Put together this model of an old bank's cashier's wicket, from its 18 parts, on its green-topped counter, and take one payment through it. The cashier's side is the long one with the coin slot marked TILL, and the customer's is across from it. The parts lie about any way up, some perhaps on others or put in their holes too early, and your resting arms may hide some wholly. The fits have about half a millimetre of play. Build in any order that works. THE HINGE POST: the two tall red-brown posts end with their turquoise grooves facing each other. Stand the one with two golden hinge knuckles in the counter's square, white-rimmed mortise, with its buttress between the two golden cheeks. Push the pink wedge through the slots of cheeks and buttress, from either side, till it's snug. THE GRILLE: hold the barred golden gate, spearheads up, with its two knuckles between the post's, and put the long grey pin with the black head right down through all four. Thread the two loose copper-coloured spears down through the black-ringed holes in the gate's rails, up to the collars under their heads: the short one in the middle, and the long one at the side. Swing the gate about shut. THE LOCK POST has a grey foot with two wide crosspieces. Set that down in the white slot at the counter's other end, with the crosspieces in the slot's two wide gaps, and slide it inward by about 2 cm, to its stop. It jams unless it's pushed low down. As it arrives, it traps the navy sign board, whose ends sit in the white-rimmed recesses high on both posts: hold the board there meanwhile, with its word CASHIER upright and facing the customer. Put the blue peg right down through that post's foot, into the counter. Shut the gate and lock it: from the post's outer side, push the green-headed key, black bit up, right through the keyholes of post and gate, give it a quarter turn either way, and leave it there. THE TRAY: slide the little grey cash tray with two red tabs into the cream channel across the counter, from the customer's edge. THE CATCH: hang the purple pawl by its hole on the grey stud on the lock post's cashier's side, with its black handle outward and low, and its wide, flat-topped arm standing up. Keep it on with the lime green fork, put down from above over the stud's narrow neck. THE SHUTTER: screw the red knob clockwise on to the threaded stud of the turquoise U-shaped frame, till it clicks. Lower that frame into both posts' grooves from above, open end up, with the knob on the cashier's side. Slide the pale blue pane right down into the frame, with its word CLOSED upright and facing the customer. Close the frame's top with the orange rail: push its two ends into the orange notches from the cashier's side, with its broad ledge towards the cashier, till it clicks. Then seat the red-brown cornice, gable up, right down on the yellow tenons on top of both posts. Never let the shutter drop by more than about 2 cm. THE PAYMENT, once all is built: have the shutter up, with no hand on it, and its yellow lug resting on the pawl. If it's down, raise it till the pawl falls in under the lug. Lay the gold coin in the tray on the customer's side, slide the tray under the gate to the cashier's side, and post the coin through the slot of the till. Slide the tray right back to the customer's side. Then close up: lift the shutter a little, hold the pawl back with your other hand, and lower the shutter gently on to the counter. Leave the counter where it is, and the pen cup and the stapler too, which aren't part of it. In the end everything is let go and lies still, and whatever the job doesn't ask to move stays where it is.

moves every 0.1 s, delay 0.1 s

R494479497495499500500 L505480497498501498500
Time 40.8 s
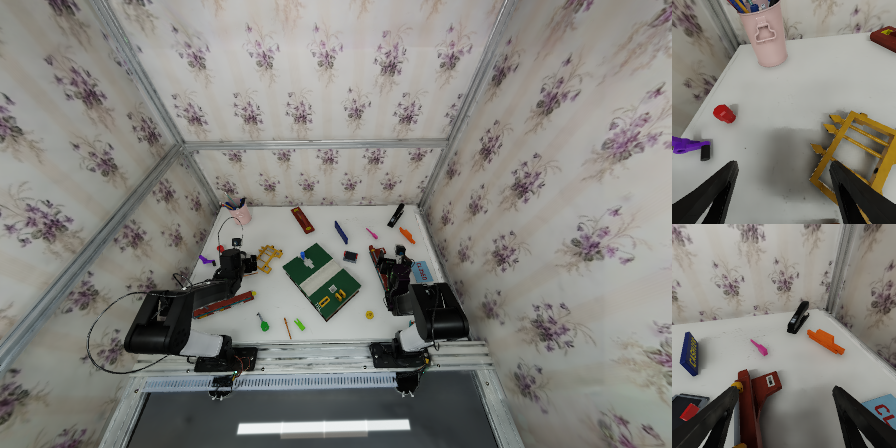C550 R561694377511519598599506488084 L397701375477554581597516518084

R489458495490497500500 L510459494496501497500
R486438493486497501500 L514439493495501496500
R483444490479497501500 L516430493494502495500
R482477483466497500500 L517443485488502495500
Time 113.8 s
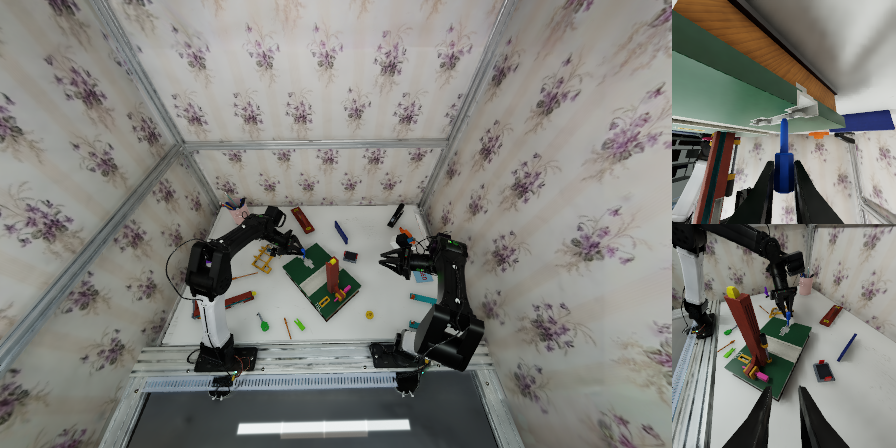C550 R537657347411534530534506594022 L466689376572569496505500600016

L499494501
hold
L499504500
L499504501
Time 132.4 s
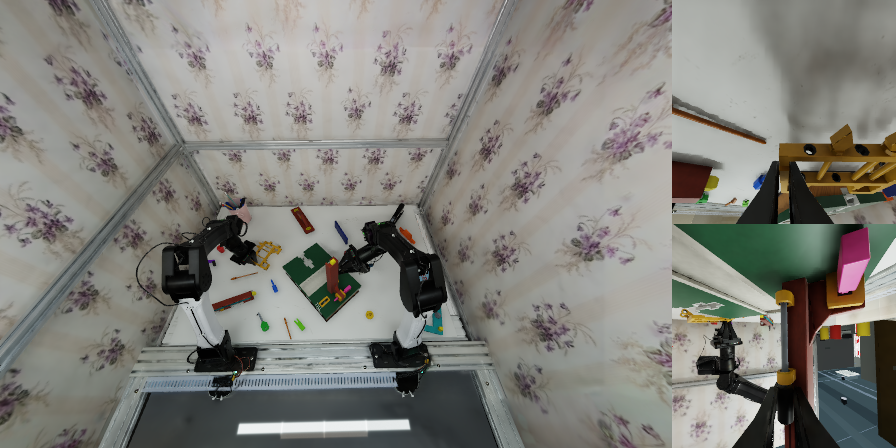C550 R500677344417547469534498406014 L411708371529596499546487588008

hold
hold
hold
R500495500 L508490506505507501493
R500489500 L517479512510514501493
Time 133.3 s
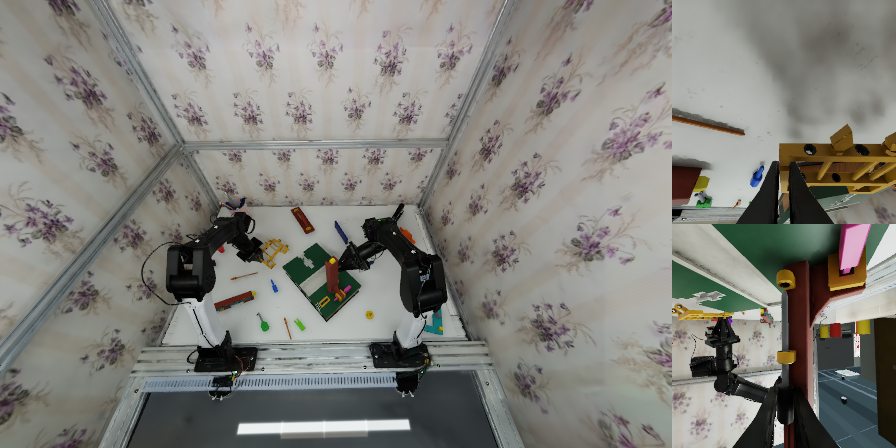C550 R500672345418547469534497406014 L419705374529596501561481577008

R501481499 L526457519523521503493
R501482498 L525458520524521503493
R500482498 L525460520525521503493
R500482498 L526461521525521503493
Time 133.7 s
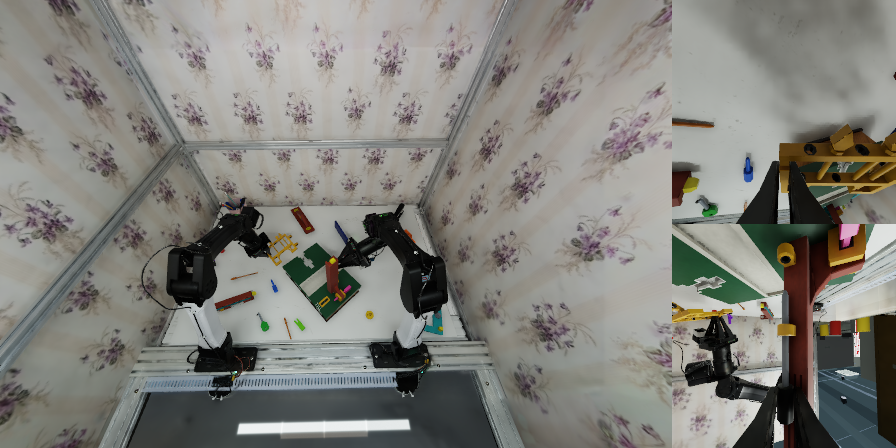C550 R500666345418547469534498406014 L429698376529595509576471558008

R500484498 L527462520526521503493
R500485498 L528462521527521503493
R500488498 L529462520527520502493
R501489498 L529464519527520502493
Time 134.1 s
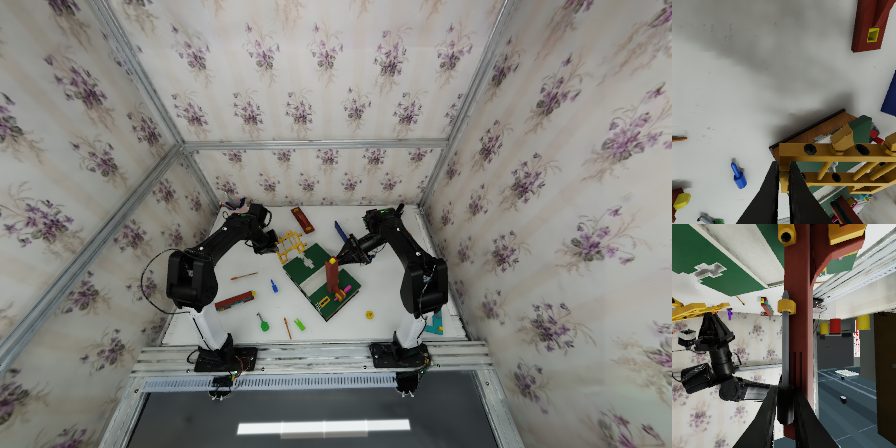C550 R500661345418547469534498406014 L438692378531593518586464536008

R501493498 L529468517527519502493
R501496498 L529470515527519502493
L530470515528519502493
L531468516529519502493
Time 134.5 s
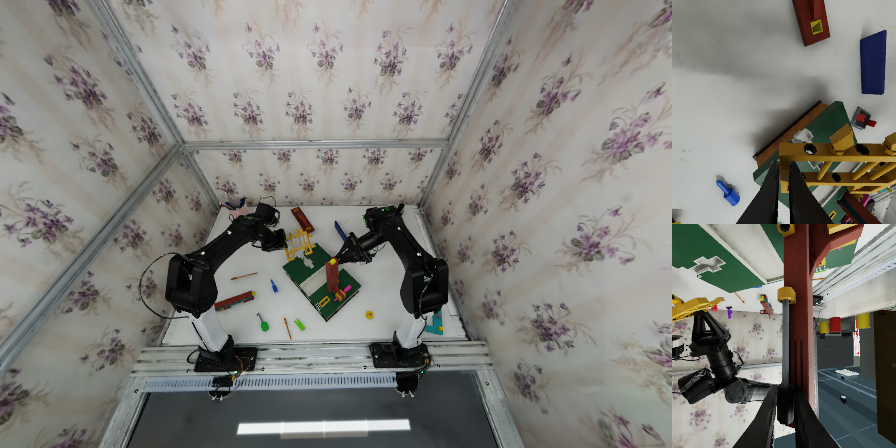C550 R500659344418547469534498406014 L449689380535589528592461508008

L532468516530519501493
L532468516530518500493
L532468515531518500493
L533467515532517499493
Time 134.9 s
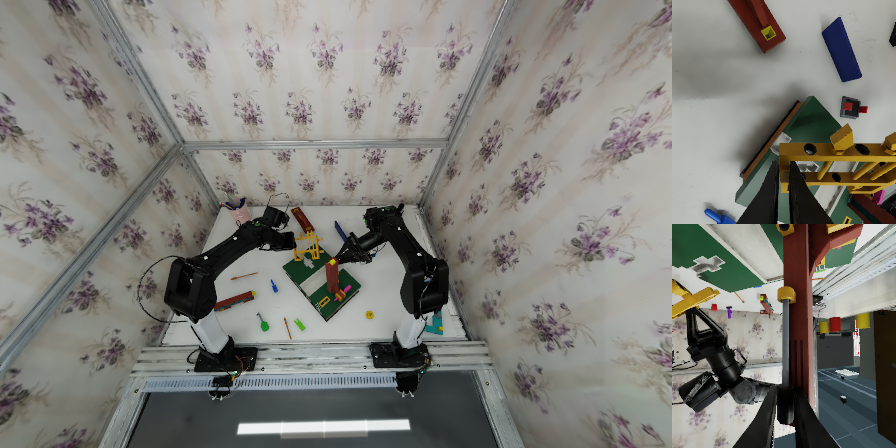C550 R500659344418547469534498406014 L459688380541584536591463483008

L534467513533517499493
L535465513533517498493
L532465513532515497493
L529465513531513497493
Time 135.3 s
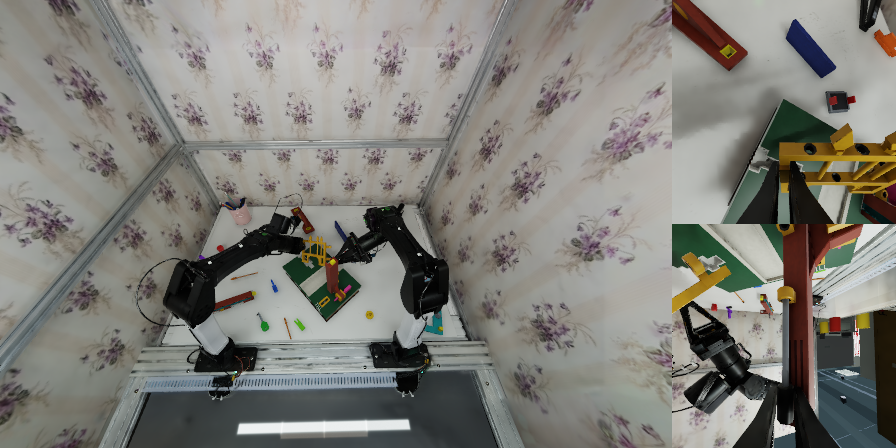C550 R500659344418547469534498406014 L468689379547577543586470459008

L526465511530511496493
L525464510529510496493
L522464510527508495493
L519463511525507495493
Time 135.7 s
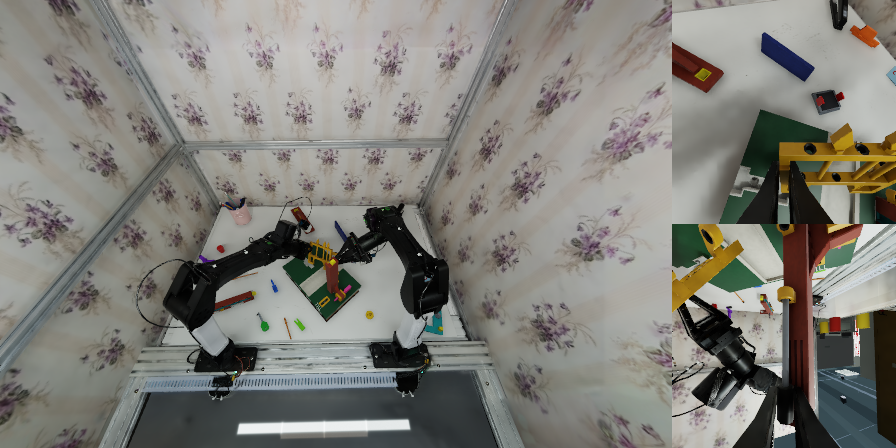C550 R500659344418547469534498406014 L474690378552571547581476447008

L516464511524506495493
L517465510523505494493
L518467510522505494493
L520468510522505493493
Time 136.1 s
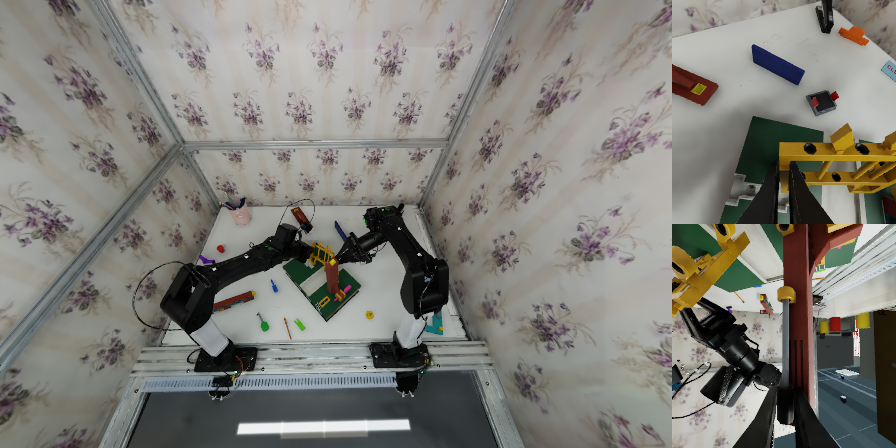C550 R500659344418547469534498406014 L476689377554567551578483440008

L522469510521505493493
L523470509521505492493
L523471510519505492493
L524472510519505491493
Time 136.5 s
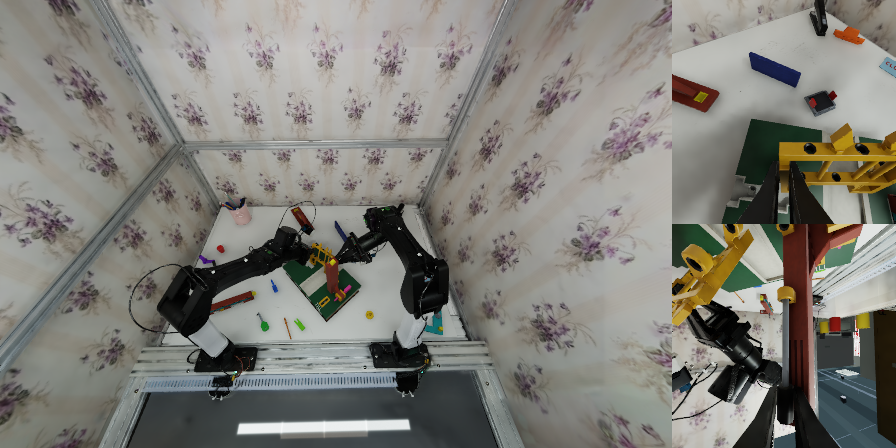C550 R500659344418547469534498406014 L476689376555564554576488436008

L525473509518505491493
L526474509518505491493
L526474508518506491493
L526475507517506491494
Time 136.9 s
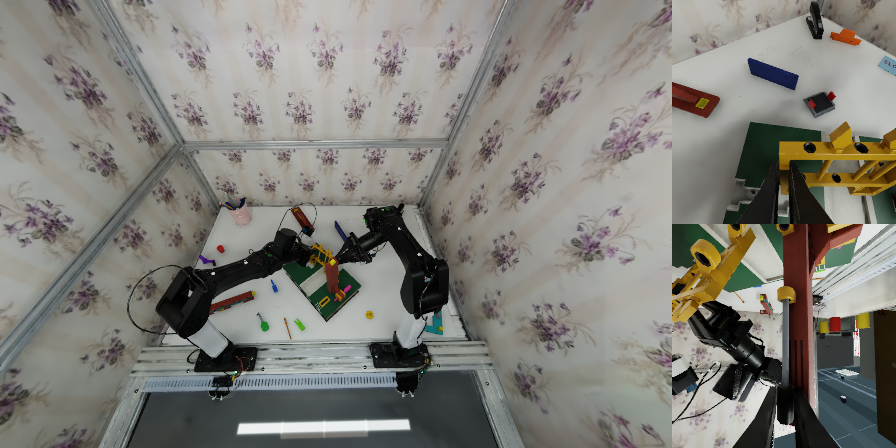C550 R500659344418547469534498406014 L477689375556561556575493434007

L526476506516506490493
L526476506515506490493
L523478504514505491494
L513479505512503493493
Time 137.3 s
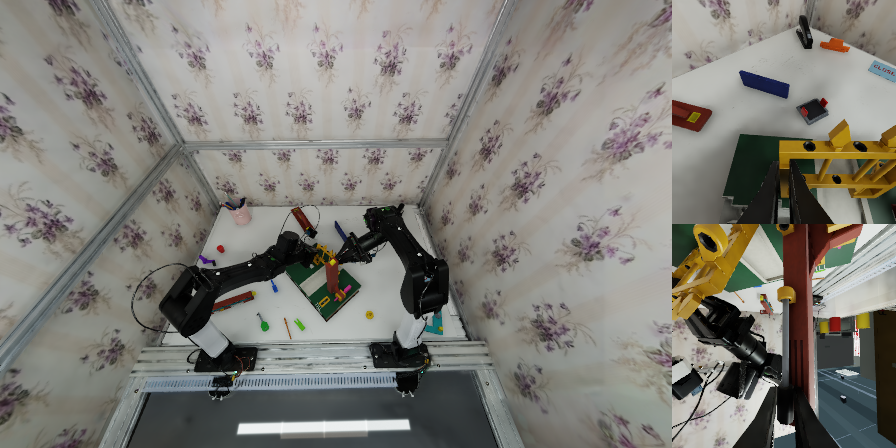C550 R500659344418547469534498406014 L482688375560555557571495430008

L510480505512502494493
L509481505511502495493
L510481504511502495493
L509482503510502496493
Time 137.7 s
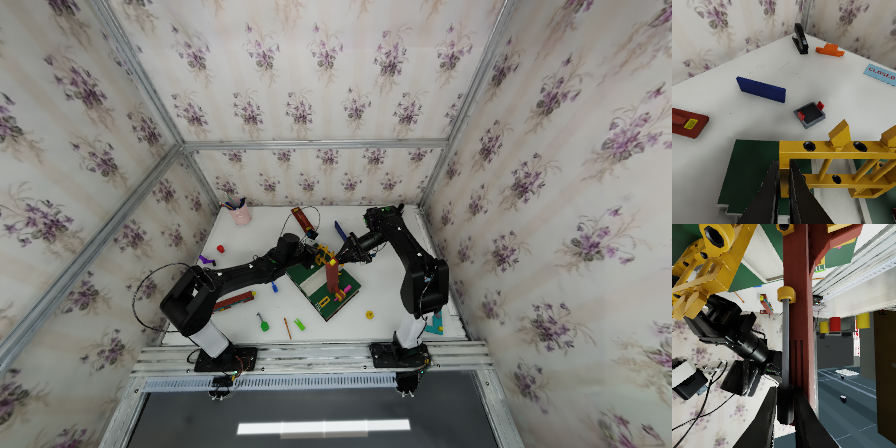C550 R500659344418547469534498406014 L483688375562552558570496429008

L507482501510502496493
L504483499510502496493
L502483497509501496493
L500483495507501496493
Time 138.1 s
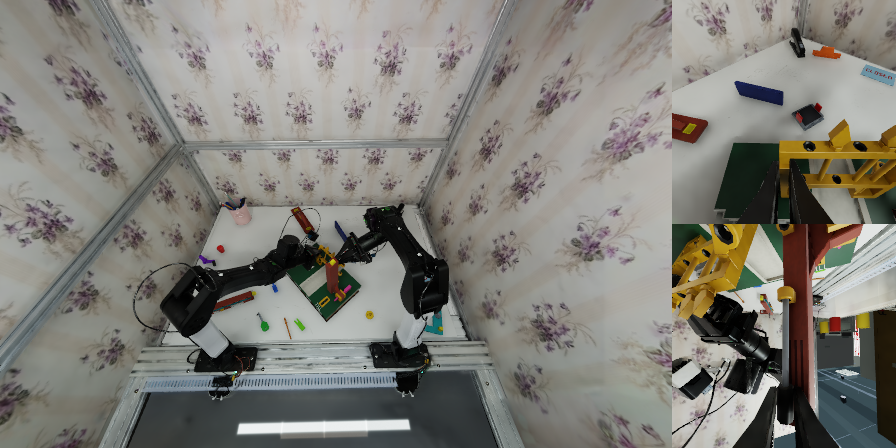C550 R500659344418547469534498406014 L484688374564549559569498427008

L499484493506501497493
L498484492505500497493
L498484492505500497493
L499484494505500498493
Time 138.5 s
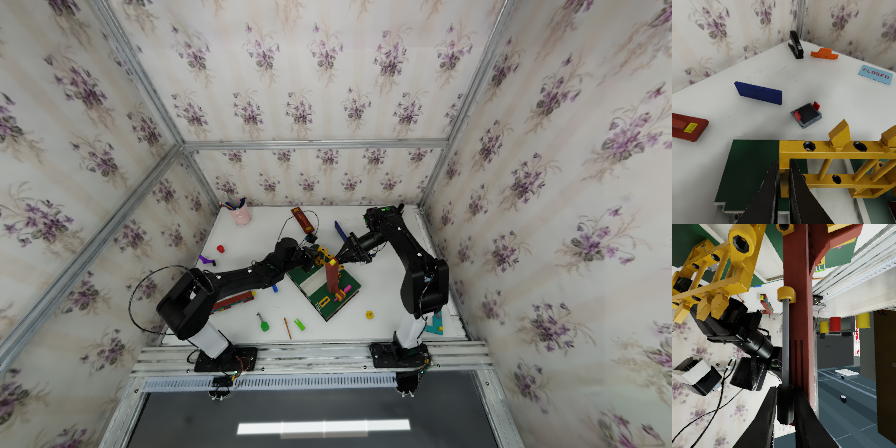C550 R500659344418547469534498406014 L483688372565548559568499427008

L500484497505500498493
L501484500505500498493
L501484500505500497493
L501484500505500497493
L501484500505500497493
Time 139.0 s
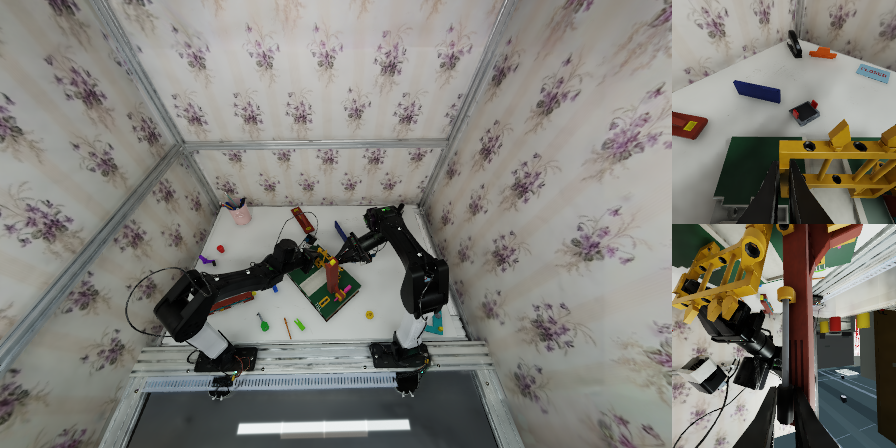C550 R500659344417547469534498406014 L482688371565548559568499427008

L501484501505500498493
L502484503504500498493
L502486503504500498493
L502490503503499498493
